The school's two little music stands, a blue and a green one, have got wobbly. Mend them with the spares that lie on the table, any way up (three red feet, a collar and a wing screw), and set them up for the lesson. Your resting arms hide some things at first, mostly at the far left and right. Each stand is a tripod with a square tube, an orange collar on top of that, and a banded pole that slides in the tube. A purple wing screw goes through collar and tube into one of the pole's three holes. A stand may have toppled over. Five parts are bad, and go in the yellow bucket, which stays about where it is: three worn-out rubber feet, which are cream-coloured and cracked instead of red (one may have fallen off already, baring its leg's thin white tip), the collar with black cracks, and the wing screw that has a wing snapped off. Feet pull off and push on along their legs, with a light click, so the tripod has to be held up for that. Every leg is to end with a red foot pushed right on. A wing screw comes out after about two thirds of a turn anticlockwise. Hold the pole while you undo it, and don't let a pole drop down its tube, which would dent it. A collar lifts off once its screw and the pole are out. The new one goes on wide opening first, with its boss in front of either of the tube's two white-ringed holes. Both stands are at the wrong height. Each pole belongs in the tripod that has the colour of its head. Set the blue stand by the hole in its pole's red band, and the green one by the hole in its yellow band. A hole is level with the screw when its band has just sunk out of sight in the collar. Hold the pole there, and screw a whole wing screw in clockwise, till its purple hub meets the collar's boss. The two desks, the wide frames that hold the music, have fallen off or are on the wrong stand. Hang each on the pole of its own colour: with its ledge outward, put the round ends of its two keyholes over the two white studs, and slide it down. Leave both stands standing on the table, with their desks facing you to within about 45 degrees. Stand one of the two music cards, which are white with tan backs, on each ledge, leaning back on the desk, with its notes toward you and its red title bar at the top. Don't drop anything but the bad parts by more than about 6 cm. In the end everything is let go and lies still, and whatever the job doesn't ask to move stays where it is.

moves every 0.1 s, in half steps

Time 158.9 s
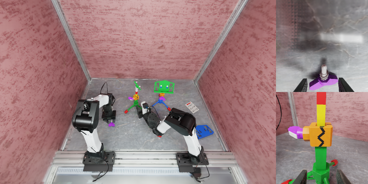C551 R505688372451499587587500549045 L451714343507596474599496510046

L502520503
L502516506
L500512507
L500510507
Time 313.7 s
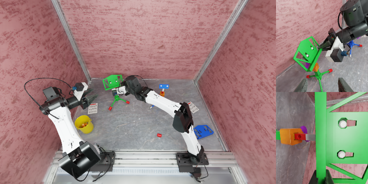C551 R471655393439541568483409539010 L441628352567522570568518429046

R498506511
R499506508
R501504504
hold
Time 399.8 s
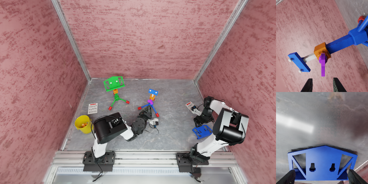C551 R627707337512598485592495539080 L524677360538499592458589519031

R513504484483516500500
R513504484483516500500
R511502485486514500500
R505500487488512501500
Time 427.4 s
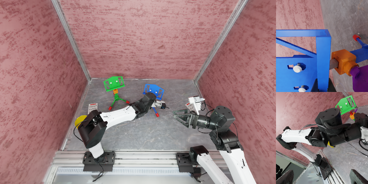C551 R547628319406509533529572563085 L529664375536542584484591461010

L493522490
L493516493
L493514493
L493514493
L493514493
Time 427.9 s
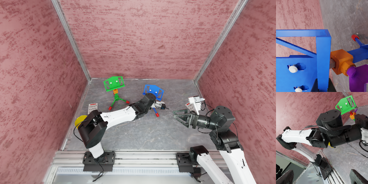C551 R547628319406509533529572563085 L529665375536542583484591461010

L493512493
L495506493
L495502496
L497502495
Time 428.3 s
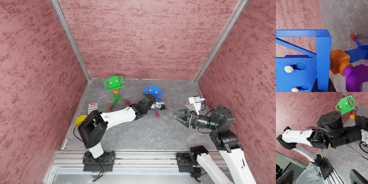C551 R547628319406509533529572563085 L529666374536542583484591462010

L495502496
L496502498
L496502498
hold
hold
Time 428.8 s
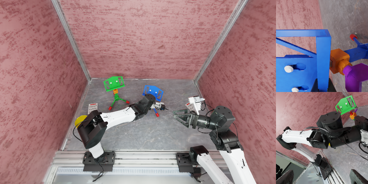C551 R547628319406509533529572563085 L528666374536542583484591461010

hold
L499502498498498501523
L499502498498498501523
L500502500498498501518
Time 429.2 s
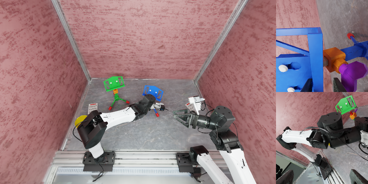C551 R547628319406509533529572563085 L527667373534544583482590459032

L504492502
L505488504
L506488505
L495478482
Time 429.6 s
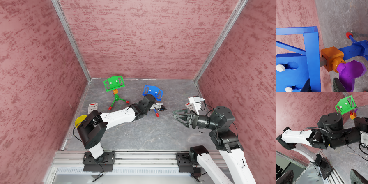C551 R547628319406509533529572563085 L527668373534545583482589459032

L481470459502498499500
L457470442497492500500
L434476441493486500500
L433494457491484501500
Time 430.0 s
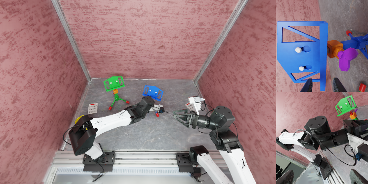C551 R547628319406509533529572563085 L522661365533543584485590459032

L423514467486476500507
L416524471479472498507
L421526475479472498500
L414518475479470495507
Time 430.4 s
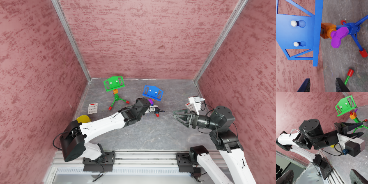C551 R547628319406509533529572563085 L512660360525548584493587452040

L408518474480468492507
L415522477481470494500
L409520479481468494506
L405520476478466493506
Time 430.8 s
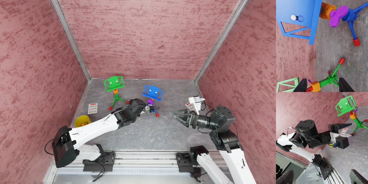C551 R547628319406509533529572563085 L501660357517553583506583445049

L413522478479470495500
L409520476478468493507
L407522473477468492507
L417524476479472495500
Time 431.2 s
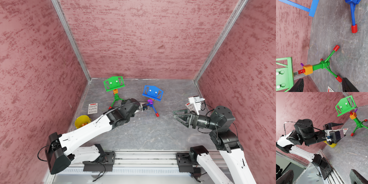C551 R547628319406509533529572563085 L488659354507559581520578441057

L415522470477470492506
L414524468474470491506
L425524470475474493500
L424520468476474490507
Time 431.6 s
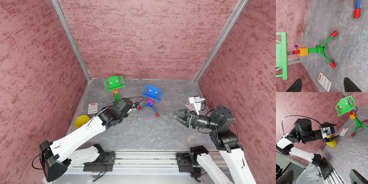C551 R547628319406509533529572563085 L476660350498565576533572439064

L423516467475472488507
L433512471478476489500
L429508469478476486506
L428504468477474482506
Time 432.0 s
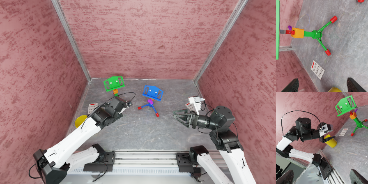C551 R547628319406509533529572563085 L464662347491572569547564439073

L439500472480478485500
L439498469478478483506
L436502469477478482506
L443504472480480485500
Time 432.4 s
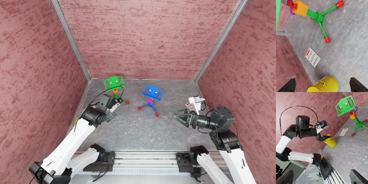C551 R547628319406509533529572563085 L451661344486578561562555444080

L444502469480480485507
L443500467478482483507
L449500473481484484500
L444500473482484485506
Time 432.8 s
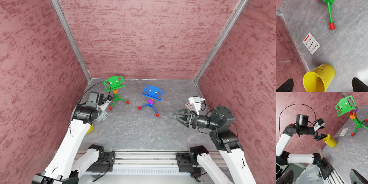C551 R547628319406509533529572563085 L440661340482583553575547452087

L444500473482486485506
L449498477484488487500
L446504489484486487500
L443512499482484485500
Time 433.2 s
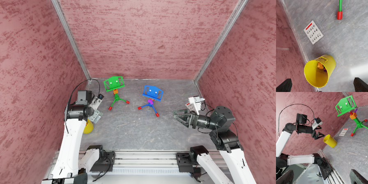C551 R547628319406509533529572563085 L428660337479587546584540462091

L455514502484488487500
L462526519485488486500
L471538535487488485500
L473536541490486485500
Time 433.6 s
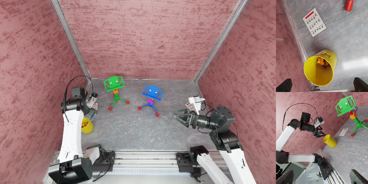C551 R547628319406509533529572563085 L421666340480592534590531468091

L474542553491482487500
L478544559494480485500
L476550566493478483500
L474558567492474481500
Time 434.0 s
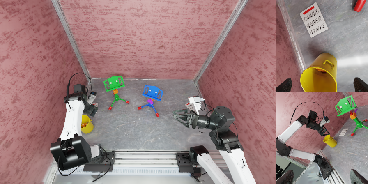C551 R547628319406509533529572563085 L417675347482595525594524476091

L477558568492472481500
L479558564492472481500
L479558564491472480500
L478560562488472479500
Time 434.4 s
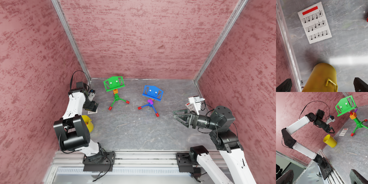C551 R547628319406509533529572563085 L413685357486598515598516488091

L480560558488472479500
L480564555486472480500
L480564551486472480500
L480562548486472480500
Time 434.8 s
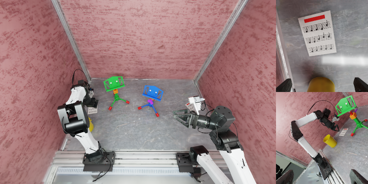C551 R547628319406509533529572563085 L409695367491599508600509500091

L488546531488478484500
L492540523490482485500
L494534519490484485500
L493534517490486485500
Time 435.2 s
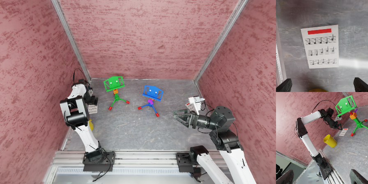C551 R547628319406509533529572563085 L407700374494600505599505509091

L494536509487488485500
L498534501487490485500
L499528498488490486500
L500526497489492488500
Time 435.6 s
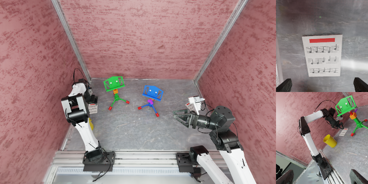C551 R547628319406509533529572563085 L405703377496600504599503514091

L501526494488492489500
L499528496488494489500
L499528496486494488500
L501524492489496488500
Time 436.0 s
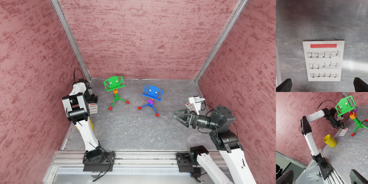C551 R547628319406509533529572563085 L404705379497600502599503517091

L504520485489496488500
L506516481490498490500
L507516483490498490500
L507516483490498490500
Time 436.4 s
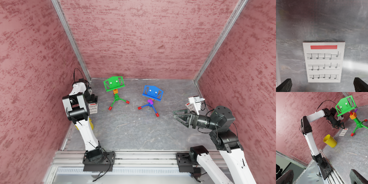C551 R547628319406509533529572563085 L404705379498600502598502518091

L506516481490498490500
L504514485491500491500
L503510490494500495500
L502504496
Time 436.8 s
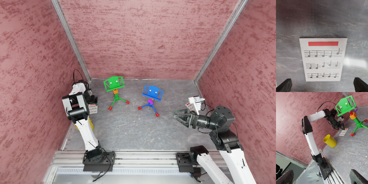C551 R547628319406509533529572563085 L405708377502600498598499519091

hold
hold
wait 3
L500512503
L499526506501500502500
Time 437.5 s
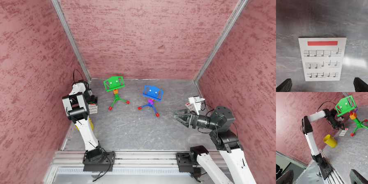C551 R547628319406509533529572563085 L405708377502600498598498519091

L499536506
L500542503
L502542499
L503534498
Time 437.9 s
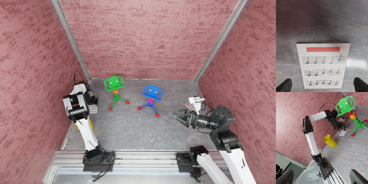C551 R547628319406509533529572563085 L405712378502600498598498519091

L503528498
L504528495
L503530493
L504532492
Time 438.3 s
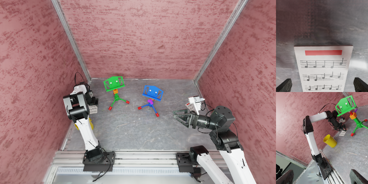C551 R547628319406509533529572563085 L405714378502600499598499519091

L504530495
L504526495
L504520495
L504516495
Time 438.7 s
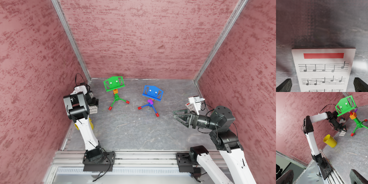C551 R547628319406509533529572563085 L405716378502600499598499519091

L504514495
L505514494
L504514492
L503512493
